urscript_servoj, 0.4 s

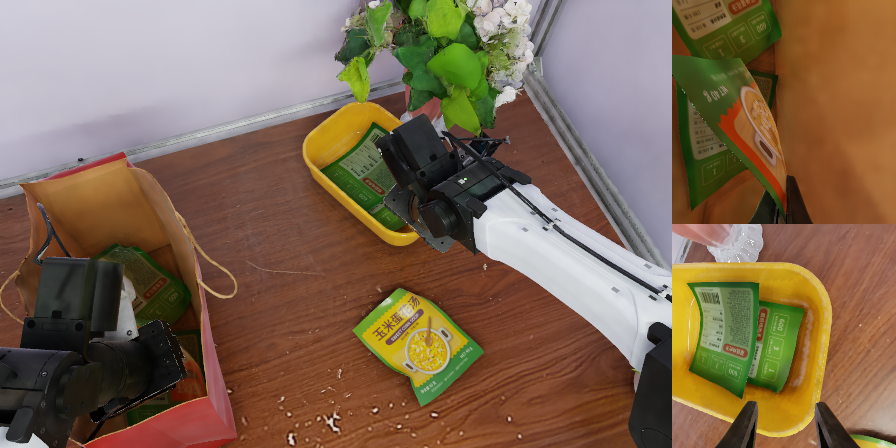R joints 15 113 90 -41 17 71, 467 -227 105, 44 -17 -88, -80 -53 -30, 43. L joints -22 98 84 -58 9 -30, 348 138 148, 20 -25 -95, 9 -96 27, 6. Camera 154 -3 774, 44 -14 -89, -31 -95 -1
servoj([0.2554, 1.9766, 1.5659, -0.7167, 0.2960, 1.2412]) # right
rq_move(136) # right
servoj([-0.3780, 1.7189, 1.4666, -1.0137, 0.1589, -0.5175]) # left
rq_move(239) # left

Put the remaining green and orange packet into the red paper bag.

servoj([0.2541, 1.9978, 1.5658, -0.7433, 0.3370, 1.2376]) # right
rq_move(134) # right
rq_move(255) # left
